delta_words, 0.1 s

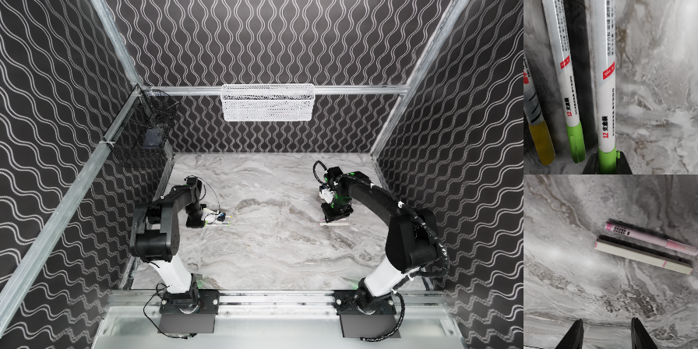R 277 792 414, 0 100 -2, 96 1 29, 36. L -269 864 427, -1 100 0, -1 0 -100, 14. Camera 899, 0 77 63, 100 1 0

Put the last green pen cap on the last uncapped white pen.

R right 0 tipaway 0 open 1 L right 1 down 3 tipaway 0 close 14
